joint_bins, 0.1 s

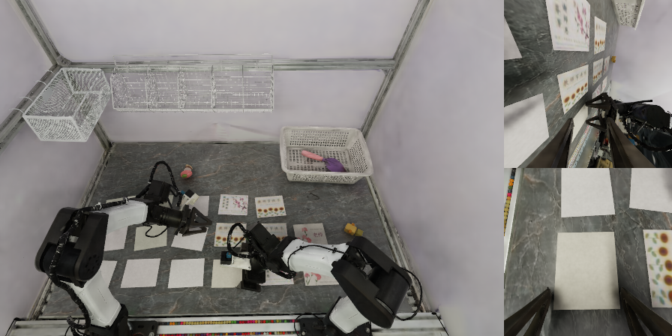R joints 46 89 36 -12 -22 -37, 167 -33 17, 0 56 -83, 100 -2 -1, 91. L joints -12 103 54 -19 60 -24, 299 87 77, -3 -89 -46, 0 -46 89, 46. Camera -109 -56 883, 63 -2 -78, -2 -100 1

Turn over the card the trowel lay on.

128 128 127 129 128 128 255 128 128 128 128 128 128 129
